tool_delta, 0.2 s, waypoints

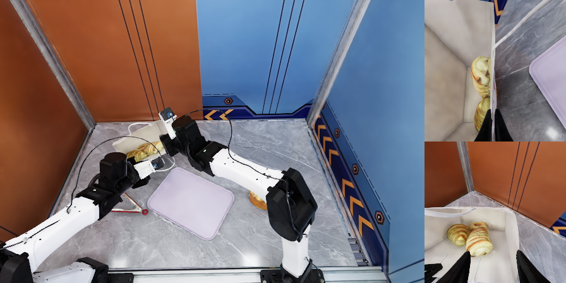R -160 587 552, -57 37 74, 78 -5 63, 55. L -248 674 491, 25 47 85, 41 74 -53, 2. Camera 863, -1 75 66, 100 1 0

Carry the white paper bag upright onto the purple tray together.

R500521508490512506499 L499498502489500502498
